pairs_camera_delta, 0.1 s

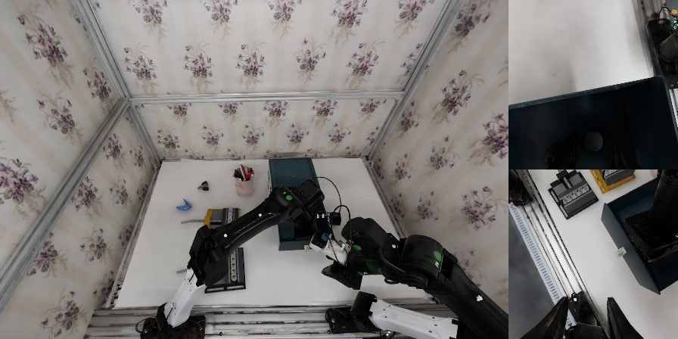R 199 256 613, -43 40 81, 46 -67 58, 39. L 204 219 781, 54 60 59, -12 75 -65, 29. Camera 904, -2 -66 -75

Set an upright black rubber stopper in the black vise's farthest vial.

R: position x=+0 y=+0 z=+0 grip=+1 | L: grip=-2
